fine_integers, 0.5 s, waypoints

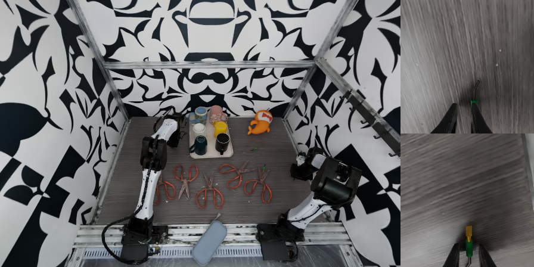R 276 -477 14, 16 -5 -99, -31 -95 0, 23. L 483 225 20, 4 18 -98, 99 -16 1, 18. Camera -126 69 901, 63 -2 -78, -1 -100 1
27559,-47749,1378,30671,-4895,2605,2307,48316,22475,2015,-22995,-19552,-2216,1815

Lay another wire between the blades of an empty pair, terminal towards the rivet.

27580,-47776,1386,30671,-4898,2590,0,47961,22414,2776,-23016,-19541,-1868,1824
